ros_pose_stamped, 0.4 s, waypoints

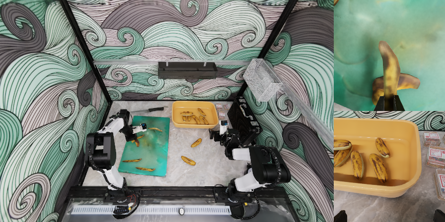R 384 -287 88, 91 14 -39, 13 -99 -3, 93. L 331 278 65, 10 -23 -97, -92 -38 0, 9. Camera -134 62 892, 65 0 -76, 0 -100 0
right_pose: {position: {x: 0.3839, y: -0.2871, z: 0.0884}, orientation: {x: -0.833, y: -0.046, z: -0.549, w: 0.051}}
right_gripper: {position: 0.0934}
left_pose: {position: {x: 0.3306, y: 0.2776, z: 0.0649}, orientation: {x: 0.825, y: -0.551, z: 0.106, w: 0.068}}
left_gripper: {position: 0.0089}

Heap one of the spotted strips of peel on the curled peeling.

right_pose: {position: {x: 0.3840, y: -0.2871, z: 0.0885}, orientation: {x: -0.833, y: -0.046, z: -0.549, w: 0.051}}
left_pose: {position: {x: 0.3403, y: 0.2923, z: 0.0546}, orientation: {x: 0.825, y: -0.550, z: 0.105, w: 0.070}}
left_gripper: {position: 0.0034}
